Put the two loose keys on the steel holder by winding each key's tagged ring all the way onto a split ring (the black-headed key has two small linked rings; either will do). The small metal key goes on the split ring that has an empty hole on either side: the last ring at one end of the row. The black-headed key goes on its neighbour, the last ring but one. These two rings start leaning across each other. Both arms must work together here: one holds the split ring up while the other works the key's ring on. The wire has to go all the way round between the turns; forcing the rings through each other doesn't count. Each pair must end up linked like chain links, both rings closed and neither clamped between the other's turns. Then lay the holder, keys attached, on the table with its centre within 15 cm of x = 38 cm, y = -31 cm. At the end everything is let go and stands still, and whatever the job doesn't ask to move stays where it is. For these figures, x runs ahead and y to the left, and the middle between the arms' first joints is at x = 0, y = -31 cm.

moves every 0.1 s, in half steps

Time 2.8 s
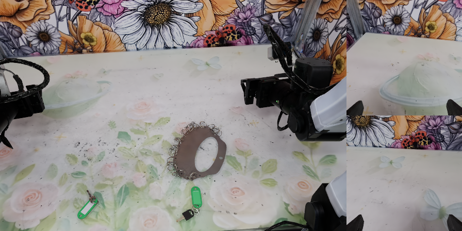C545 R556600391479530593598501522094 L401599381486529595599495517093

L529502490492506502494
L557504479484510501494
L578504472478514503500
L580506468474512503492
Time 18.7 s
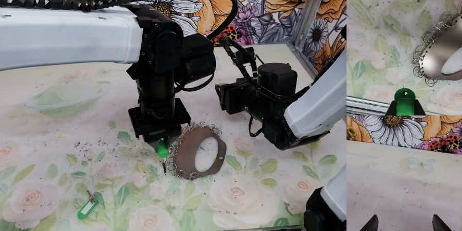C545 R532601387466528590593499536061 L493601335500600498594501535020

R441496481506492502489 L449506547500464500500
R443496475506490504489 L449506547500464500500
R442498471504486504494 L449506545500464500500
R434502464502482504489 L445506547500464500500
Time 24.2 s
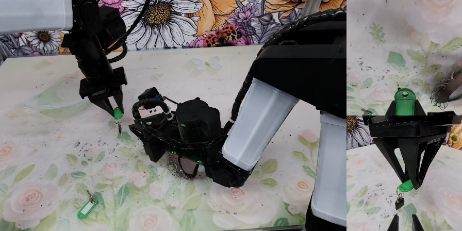C545 R474603353419520555556499583015 L467603363521597492596481522020

L518498503507558480500
R498502502502500502500 L520500503507556480500
R500502502 L520498501507556480500
R498502502502500502500 L518496499507556478500
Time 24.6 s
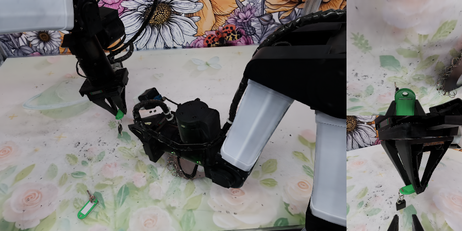C545 R473603353419519555556499583015 L469604363526596487596473497020

L518494499505556478500
R498502502502500502500 L516494497505558478500
L518494497505558478500
R498502502502500502500 L516494493505558478500
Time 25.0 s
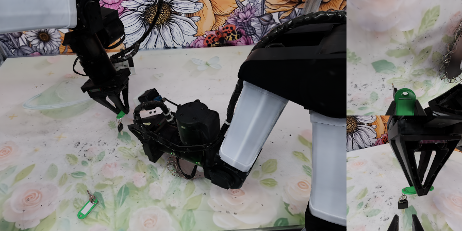C545 R473604353418517555556499583015 L470603363530593481590465472020

R500502502 L517494491505556478500
R498502502502500502500 L515494491503556478500
L513494491503542484500
L510496493501526488500
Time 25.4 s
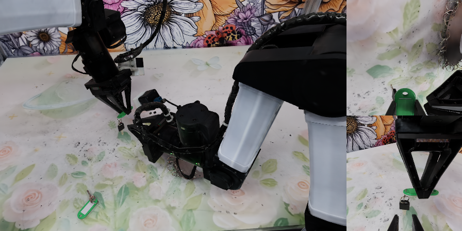C545 R473604353418516555556499583015 L471603362532592475579460453020

L509496490501514490500
L508494494500508492500
L508496496500506492500
L508496496500504494500
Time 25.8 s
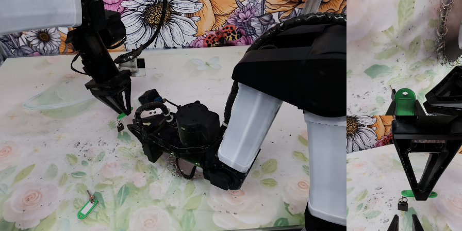C545 R473604353418516555556499583015 L472603361532591474576458450020

L508496498
L504498500
hold
hold
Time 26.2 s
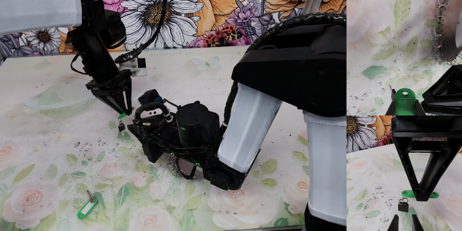C545 R473604353418516555556499583015 L472603361534590473575457449020

hold
hold
R494504506500500500494
R485506509500500500494
R481506511
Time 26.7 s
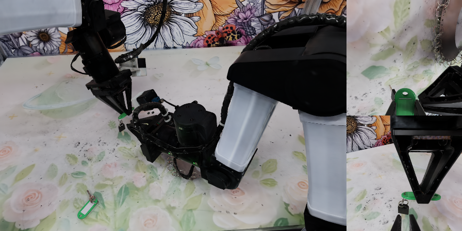C545 R472604354418516555556499583010 L472603361534590473575457449020

R481504509
R488504507
R488508505
R488510507
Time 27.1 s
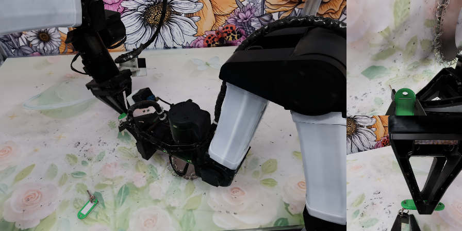C545 R469604356418515555556499583010 L472603361534590473575457449020

R488510507
R488508507
R492510504
R496512502
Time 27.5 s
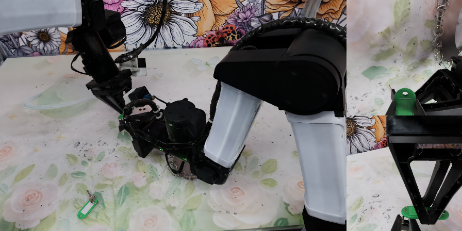C545 R467604357418514555556499583010 L472603361534590473575457449020

R498510500
R500508500
R500508498
R500508498
R500508498
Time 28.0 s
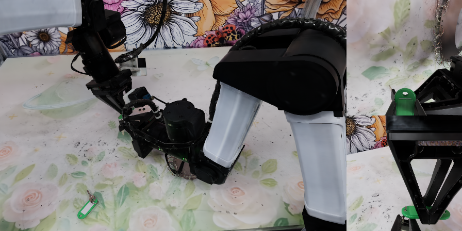C545 R467605357418515555556499583010 L472603361534590474575457449020

R500506498
hold
hold
hold
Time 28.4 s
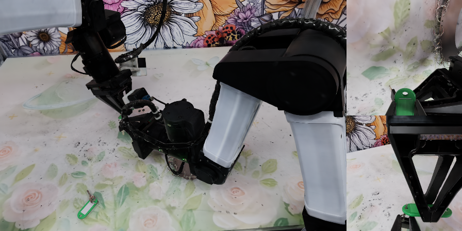C545 R467606357418516555556499583010 L472603361534590474575457449020

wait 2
R500498502500502500495
R500498502500502500495
R500498502500502500495
hold
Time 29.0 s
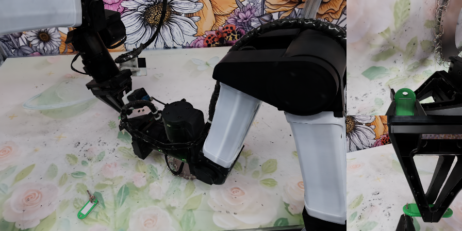C545 R467606357418516555556499583002 L472603361534590474575457449020

hold
hold
hold
R502498500500500500505
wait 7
R500498500502500502514
R500498498502500502510
R500498500502500502505
hold
